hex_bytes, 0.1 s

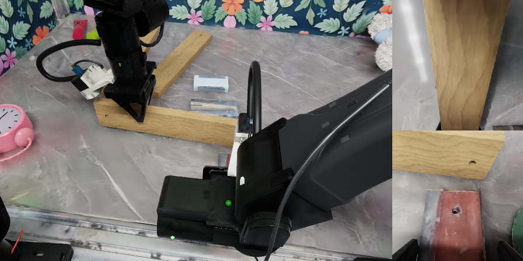R 84 389 251, 10 67 73, 100 -5 -8, 76. L -103 365 390, 8 100 -3, 17 1 98, 19. Camera 419, 2 73 69, 100 -2 0

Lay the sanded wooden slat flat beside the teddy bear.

89E7D97698717BC85029A7BC86B78879F7CB85BFFF
